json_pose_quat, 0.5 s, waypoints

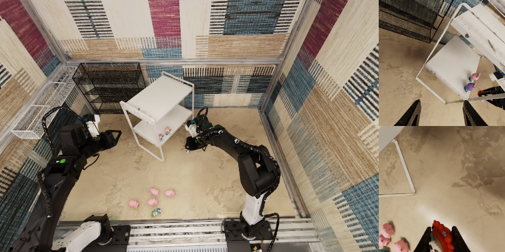R 374 -62 119, 24 51 -83, 43 -82 -38, 26. L 330 254 299, 81 -32 -48, -7 -88 47, 52. Camera -117 -60 898, 63 -1 -78, -3 -100 -1
{"right": {"position": [0.374, -0.062, 0.119], "rotation": [0.235, -0.938, -0.183, -0.175], "gripper": 0.026}, "left": {"position": [0.330, 0.254, 0.299], "rotation": [0.232, 0.858, 0.080, 0.452], "gripper": 0.052}}

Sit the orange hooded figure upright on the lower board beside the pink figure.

{"right": {"position": [0.425, -0.052, 0.176], "rotation": [0.340, -0.788, -0.440, -0.265], "gripper": 0.019}, "left": {"gripper": 0.053}}
